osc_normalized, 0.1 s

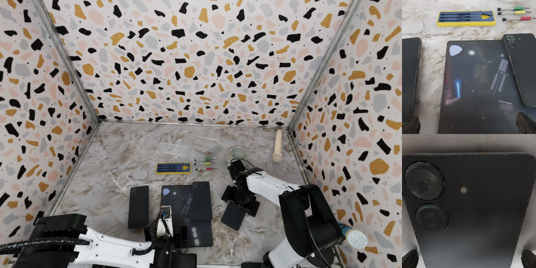R 236 -218 15, 0 -1 -100, -49 -87 0, 100. L 142 61 88, 84 4 -53, 5 -100 1, 94. Camera -99 -40 831, 68 -1 -74, 1 -100 3

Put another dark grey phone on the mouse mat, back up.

[0.000, 0.000, 0.000, 0.000, 0.000, 0.000, -0.15, 0.000, 0.000, 0.000, 0.000, 0.000, 0.000, -0.80]
